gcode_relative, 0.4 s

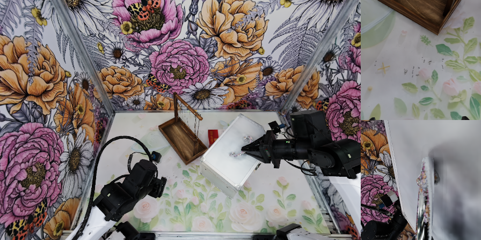R 227 -122 385, 33 74 -58, -31 -50 -81, 9. L 199 193 217, 59 -24 -77, -38 -93 0, 70. Camera -71 75 892, 64 3 -77, 2 -100 -3

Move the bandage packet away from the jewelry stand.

T1 G91 G1 X-13.0 Y36.5 Z-17.6 A-2.3 B2.1 C11.1 S0.0
